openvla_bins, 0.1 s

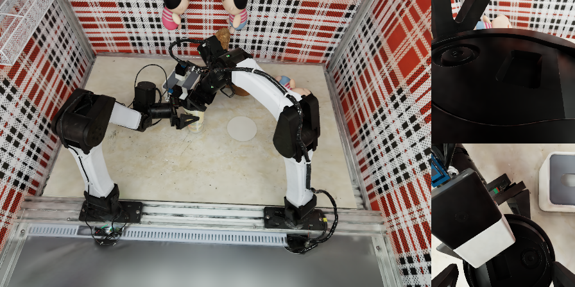R -68 -156 849, -52 27 81, 34 -80 49, 87. L -81 -124 918, 94 -6 33, 23 84 -50, 76. Camera 852, 2 -49 -87

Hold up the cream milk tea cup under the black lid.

138 130 125 130 128 128 254 128 128 128 128 128 128 203
